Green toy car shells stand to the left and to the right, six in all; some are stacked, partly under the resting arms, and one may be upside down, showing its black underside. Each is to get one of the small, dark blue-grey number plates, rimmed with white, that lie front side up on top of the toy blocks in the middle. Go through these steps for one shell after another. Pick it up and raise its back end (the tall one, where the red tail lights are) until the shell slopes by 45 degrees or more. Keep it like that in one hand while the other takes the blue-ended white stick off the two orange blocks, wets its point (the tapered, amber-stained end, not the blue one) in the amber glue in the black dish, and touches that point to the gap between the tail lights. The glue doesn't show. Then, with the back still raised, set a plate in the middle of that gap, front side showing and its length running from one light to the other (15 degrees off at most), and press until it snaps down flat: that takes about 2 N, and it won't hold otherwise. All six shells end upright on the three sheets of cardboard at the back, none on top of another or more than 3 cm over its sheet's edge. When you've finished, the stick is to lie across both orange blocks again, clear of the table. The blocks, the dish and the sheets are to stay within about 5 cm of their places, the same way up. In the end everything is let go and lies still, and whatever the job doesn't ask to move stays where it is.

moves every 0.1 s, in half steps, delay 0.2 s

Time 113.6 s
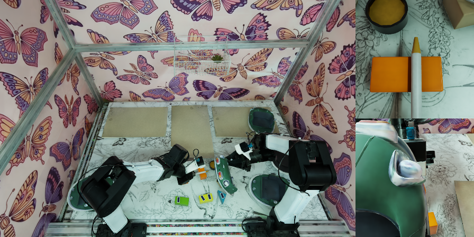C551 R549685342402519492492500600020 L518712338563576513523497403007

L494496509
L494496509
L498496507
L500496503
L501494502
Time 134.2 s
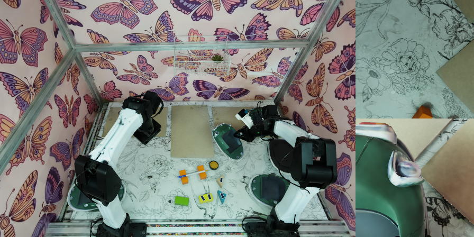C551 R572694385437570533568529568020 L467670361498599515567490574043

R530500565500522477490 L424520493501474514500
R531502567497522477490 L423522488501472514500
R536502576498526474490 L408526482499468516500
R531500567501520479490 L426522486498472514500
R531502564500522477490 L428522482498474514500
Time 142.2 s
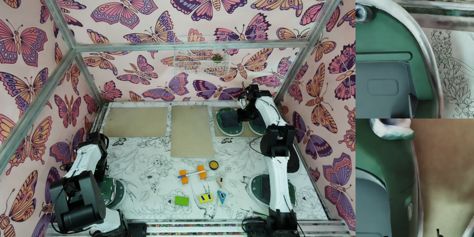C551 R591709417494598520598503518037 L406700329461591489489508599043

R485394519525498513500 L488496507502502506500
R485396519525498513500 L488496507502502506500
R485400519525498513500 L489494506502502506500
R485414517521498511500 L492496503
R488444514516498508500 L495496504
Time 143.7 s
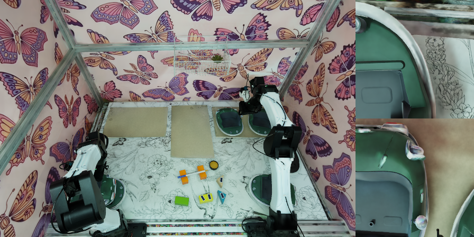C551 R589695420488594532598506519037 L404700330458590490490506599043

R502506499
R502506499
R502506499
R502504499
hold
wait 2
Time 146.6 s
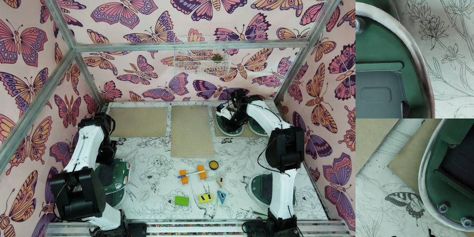C551 R565696391487598515572499569025 L426684342491599494502506600021

R461472439501466494500 L585500513492506460490
R454470437502464493500 L591506516491508459490
R452470434501462492500 L596510520492508456490
R460474438500466493500 L588510516492508460490
R454474434500464493500 L593510519493508458490
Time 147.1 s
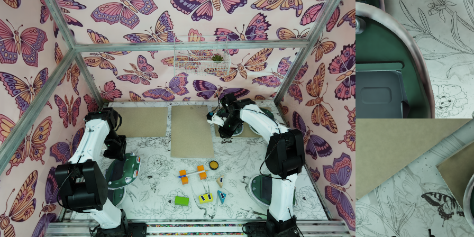C551 R555695382487598513555496584025 L439684347510599494509506599021

R458476429498464491500 L595510523495508454490
R466476436497468492500 L587508524496508458490
R459474430497464492500 L593510527496508455490
R460474428497464492500 L599508530498510454490
R467476434497468492500 L591506526498508458490
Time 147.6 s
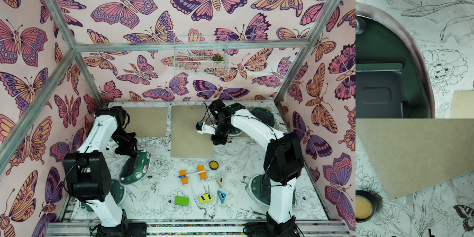C551 R544694371490599509533495594025 L452686351530595489515506599021

R462476428496466491500 L595506528498510454490
R463476425496464491500 L599504530498510451490
R469476433497468492500 L589502527499508456490
R465474431497466492500 L568500516499506466490
R470474435498468491500 L546494505498502474490
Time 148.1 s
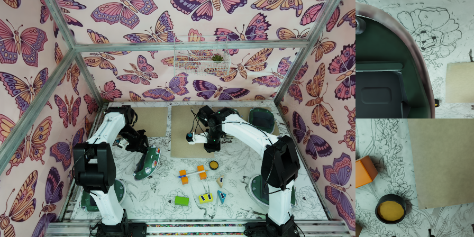C551 R534693360493600504510496599025 L466689357548587487521503598021

R473472438498470491500 L531492501498502481490
R483472455499478496500 L527494499496502485490
R488470464499482496500 L524496499496502485490
R490472470500484497500 L524496499495502486490
R487472470500484497500 L522498496496500488490
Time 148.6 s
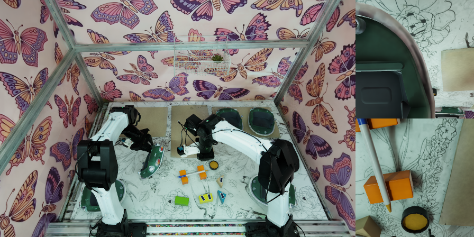C551 R526692349498600501490498599025 L470688359554583487523501597021

R487478467498486497500 L515498496497500492490
R491480472498488497500 L509496496
R495482476498490497500 L502498496
R496486475496490495500
R495486474496490495500
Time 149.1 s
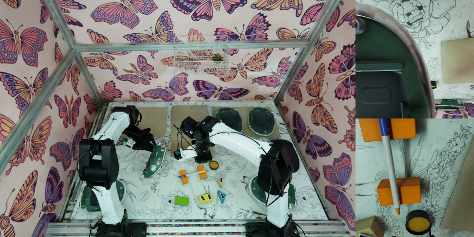C551 R523690346498600502482498598025 L473688359558580486523501597021

R496488475496490495500 L498502497
R500492480496494495500 L498502497
R505494486496496495500 L498502497
R506494488 L498502497
R506494491 L498502497
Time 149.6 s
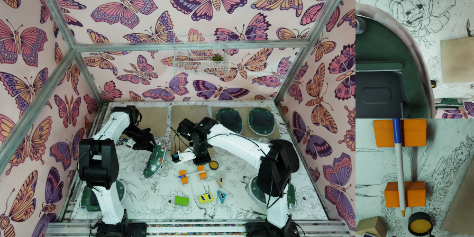C551 R521689343499600502477498597025 L473688359558580486523501597021

R506496491
R506496491
R506498491
R504498492
R502498496
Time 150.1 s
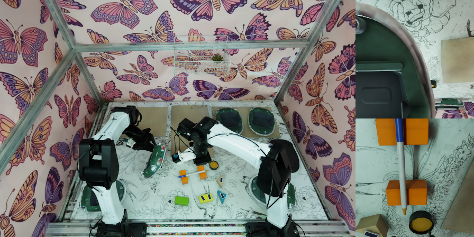C551 R522689343500600501476499597025 L473688359558580485523501597021

hold
hold
hold
hold
R491522494
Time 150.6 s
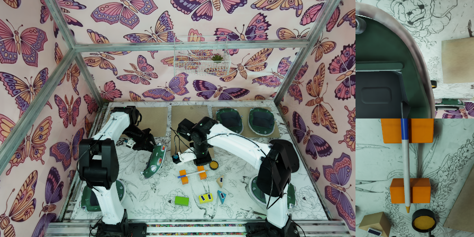C551 R522688342501600501476500597025 L473688359558580485523501597021

R483542488
R474564482
R471578482
R476558491
R478552497504506505500
R479544499505506506500
R481548495504506505500
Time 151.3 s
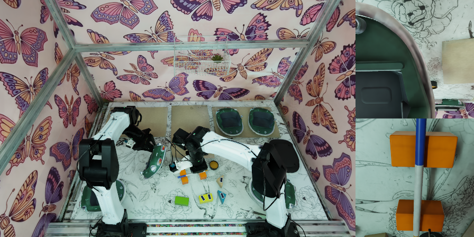C551 R518699338503600499473502596025 L473688358558580485523501597021

R484540495502506503500
R490536500501506502500
R495532504501506502500
R500532503501506502500
R501532502
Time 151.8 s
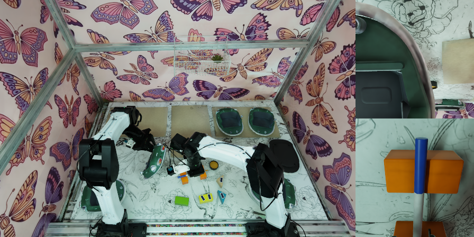C551 R516705337501600500473500596025 L473688358558580485523501597021

R501530502
R501530502
R501530502
R503524500
R503518500
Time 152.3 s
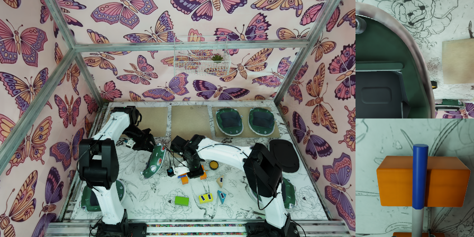C551 R515709337501600501473500596025 L473688358558580485523501597021

R503512500
R503510500
R504510499
R504510499
R504508499
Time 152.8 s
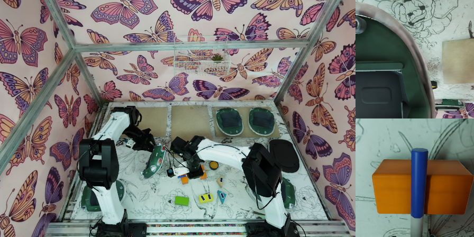C551 R515710338500600501473499596025 L473688358558580485523501597021

R501504502
hold
hold
hold
hold
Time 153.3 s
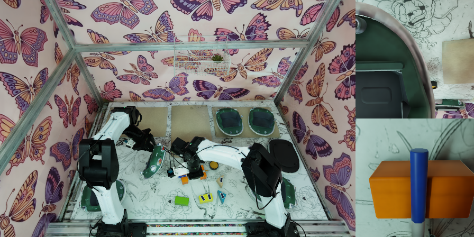C551 R515712337500600501476499597025 L473688358558580485523501597021

R502500499500500500475
R502500499500500500475
R502500499500500500491
R502500499500500500494
R500500500500500500494
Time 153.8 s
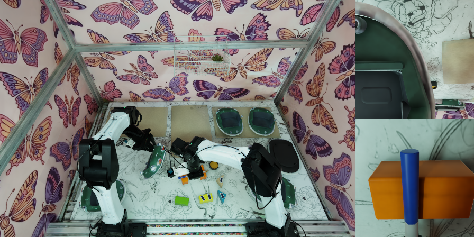C551 R515712337500600501476499597007 L473688358558580485523501597021

R500500500500500500494
R504480502499500506494
R505460504499502511494
R512450509497506525494
R515442516495510539494
R515440523496510551494
R506444531497508558494
R498454534497506562494
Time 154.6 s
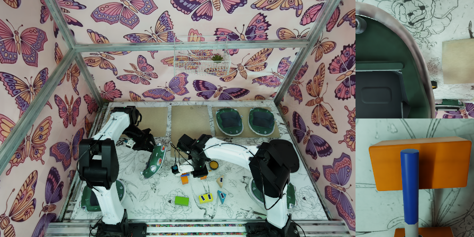C551 R520709339493600498482501598007 L473688358558580485523501597021

R496458538499506564494
R495456539500504566494
R494450542501504567494
R489450541504502565494
R488454537505502562494
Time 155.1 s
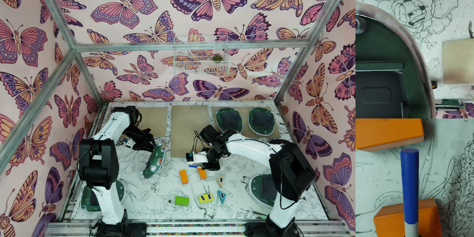C551 R528706344464593495495503600007 L473688358558580485523501597021

R481468525507498548494
R478476517510494536494
R475480514512492526494
R475490514513492520494
R479496511511492517494
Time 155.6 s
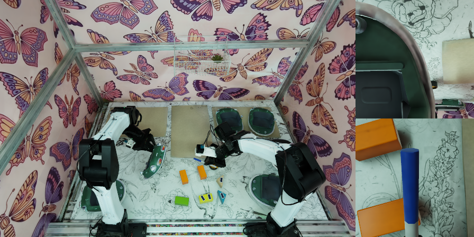C551 R530704349442581496501505600007 L473688358558580485523501597021

R480502510510492513494
R483508511509492511494
R484510509507492510494
R486510508507494510494
R488508507506494508494
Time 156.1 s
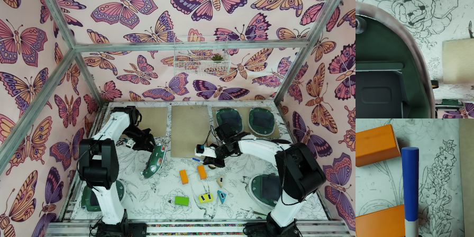C551 R529705349439579497500504600007 L473688358558580485523501597021

R488508507508494507494
R490506507506494505494
R490506507506494505494
R492504506505494504494
R494504505505496504494
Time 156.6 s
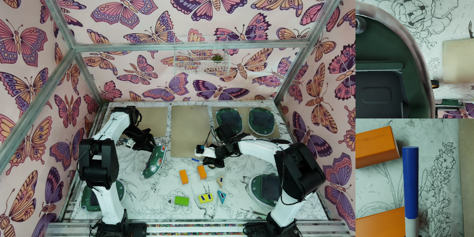C551 R529705350438578498500502600007 L473688358558580485523501597021

R496504505
R500502503
hold
hold
hold
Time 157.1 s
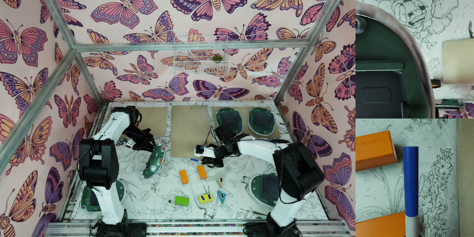C551 R528706350436577498497500600007 L473688358558580485523501597021

R500492500
R500480500
R494476505498500504494
R489474509498500507494
R486472511497500510494
R481472512499500511494
R480472513498500514494
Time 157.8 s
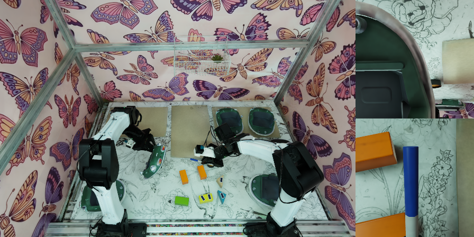C551 R527705351435576498497500600007 L473688358558580485523501597021

R478472514498502514494
R477472515498502517494
R480474513497502512494
R484476509497502510494
R490478507498504507494
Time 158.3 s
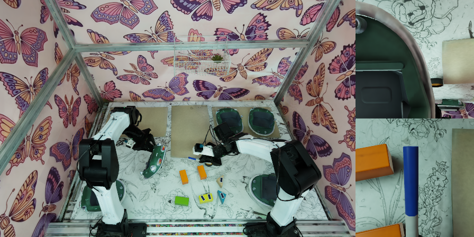C551 R524704352431573498495499600007 L473688358558580485523501597021

R494478505496504505494
R495480504495504504494
R496480501495504504494
R496478501495504504494
R496478501
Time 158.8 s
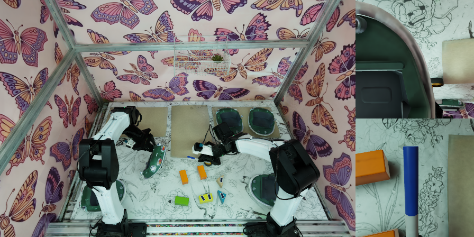C551 R523704353430571498495498600007 L473688358558580485523501597021

R497480502
R498484501
R500488500
R500492500
R500492500
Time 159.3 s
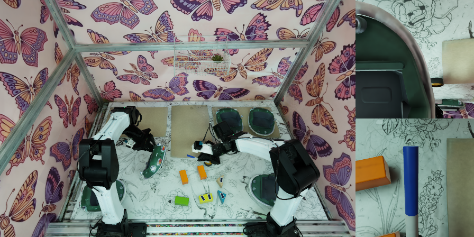C551 R523703353429570497497501600007 L473688358558580485523501597021

R501492502
R500496500
hold
hold
hold
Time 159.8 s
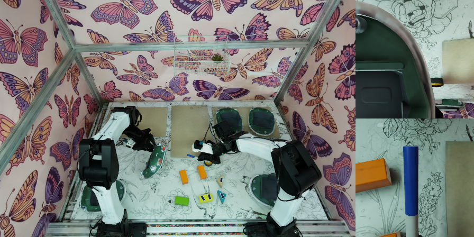C551 R523701353429570498497500600007 L473688358558580485523501597021

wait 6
R498506507
R494506512
R491510517
R489512521
R490516520
R494520515
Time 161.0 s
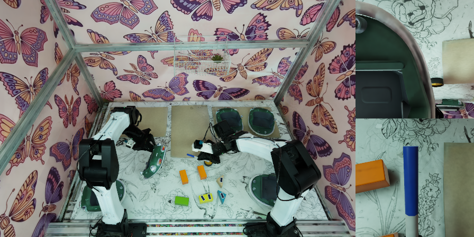C551 R522701354428570498497500600007 L473688358558580485523501597021

R496520511
R494522509
R496524508
R496526505
R500524503
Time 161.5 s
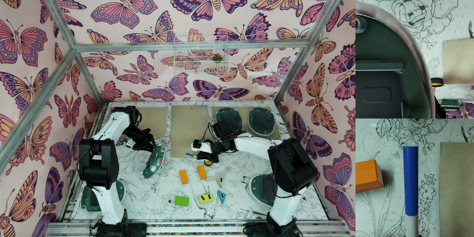C551 R522703356428570498497499600007 L473688358558580485523501597021

R500522500
R502522499
R500522497
R500522497495500496494
R502522496495500496494
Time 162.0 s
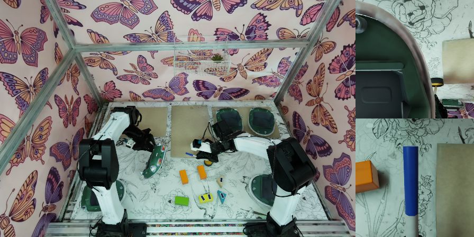C551 R521703357428569499497498600007 L473688358558580485523501597021

R503520498
R502512499
R502506499
R502506499
R502506499
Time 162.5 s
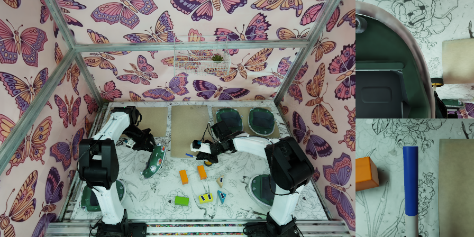C551 R521705356428570498497500600007 L473688358558580485523501597020

R502506499
R502506499
R502506499
R500506500
R502506499
R502504499
R502504499
R502508499
R502512499
R506512498
R510512497
R516510495
R520512493
R520512493
R517512492500500493494
R518514494500500493494
R518514494500500490494
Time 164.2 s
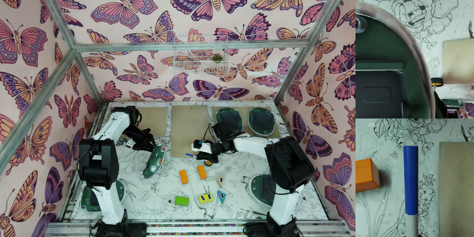C551 R521705356426567497496500600007 L473688358558580485523501597021

R518514494500502490494
R518514494500502490494
R518514494498502491494
R516512495500502493494
R515512496500502493494
R515512496500502493494
R515512496500502493494
R515512496500502493494
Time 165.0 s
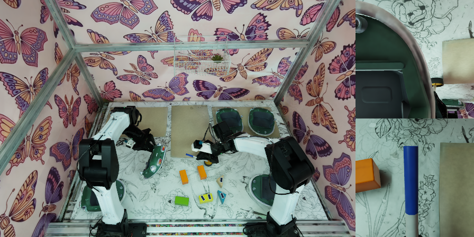C551 R521705356426567497496499600007 L473688358558580485523501597021

R515512496498502491494
R515512496498502491494
R515512496500502493494
R515512496500502493494
R515512496500502493494
R516508495498502491494
R518506497498502491494
R524506495498502491494
R530506492498504491494
R537506492498504491494
R541506488498504491494
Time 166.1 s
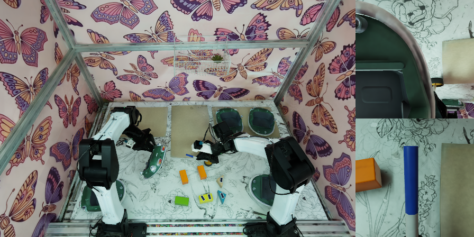C551 R522705356425567497495499600007 L473688358558580485523501597021

R534506489496504491494
R530506487496504491494
R532506486494504492494
R531504484494504492494
R533504484494504492494
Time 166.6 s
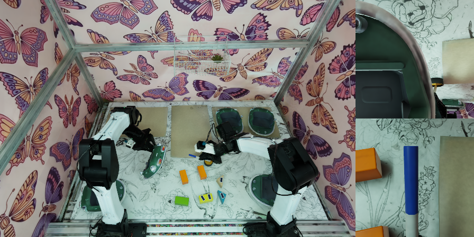C551 R525705356426567499495497600007 L473688358558580485523501597021

R532504483494502492494
R529504482494502492494
R525504483491502492494
R519504485491504492494
R517504487491504492494
